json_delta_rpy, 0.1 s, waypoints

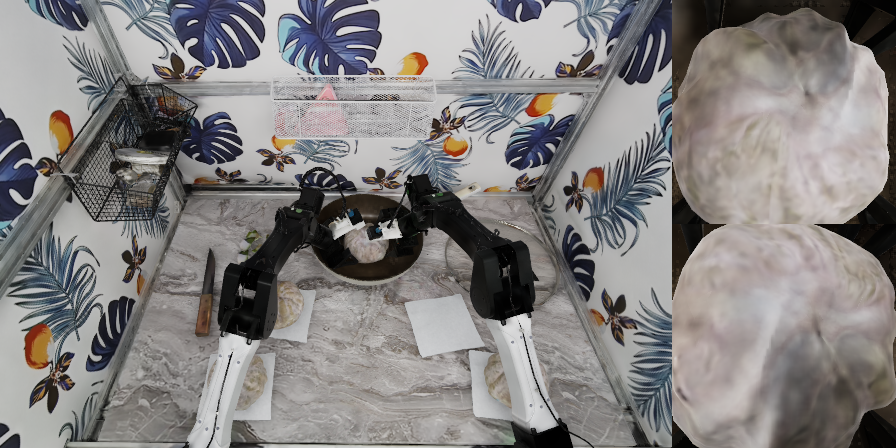R 552 -104 47, 26 53 -81, 89 20 42, 90. L 530 0 40, 13 -68 -72, -97 -24 4, 91. Camera -99 67 864, 66 -4 -75, -7 -100 -1

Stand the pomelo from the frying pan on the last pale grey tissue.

{"right": {"position": {"x": -8.7, "y": 20.6, "z": 20.0}, "rotation": {"roll": 2.4, "pitch": 0.7, "yaw": 2.0}, "grip": 0.93}, "left": {"position": {"x": -5.7, "y": -9.6, "z": 25.0}, "rotation": {"roll": -2.0, "pitch": -2.5, "yaw": -1.6}, "grip": 0.92}}
